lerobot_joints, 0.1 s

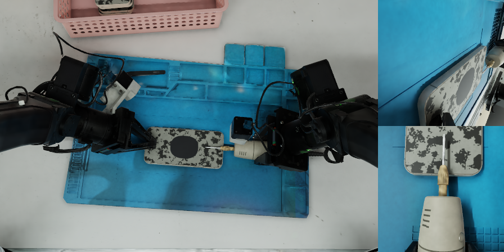R joints 18 92 41 -28 -27 -64, 232 -142 23, 3 49 -87, 100 -7 -1, 35. L joints -22 107 43 -6 51 -26, 249 66 21, -8 -80 -60, -6 -60 80, 0. Camera -5 -6 859, 32 0 -95, 0 -100 0
{"right_j1.pos": 17.6, "right_j2.pos": 91.8, "right_j3.pos": 40.7, "right_j4.pos": -27.7, "right_j5.pos": -27.5, "right_j6.pos": -63.9, "right_grip.pos": 41, "left_j1.pos": -21.6, "left_j2.pos": 106.6, "left_j3.pos": 43.0, "left_j4.pos": -6.5, "left_j5.pos": 50.7, "left_j6.pos": -25.6, "left_grip.pos": 0}

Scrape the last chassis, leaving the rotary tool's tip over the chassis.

{"right_j1.pos": 17.6, "right_j2.pos": 92.1, "right_j3.pos": 40.7, "right_j4.pos": -27.4, "right_j5.pos": -28.1, "right_j6.pos": -64.4, "right_grip.pos": 0, "left_j1.pos": -21.7, "left_j2.pos": 106.6, "left_j3.pos": 42.5, "left_j4.pos": -6.3, "left_j5.pos": 49.3, "left_j6.pos": -26.0, "left_grip.pos": 0}
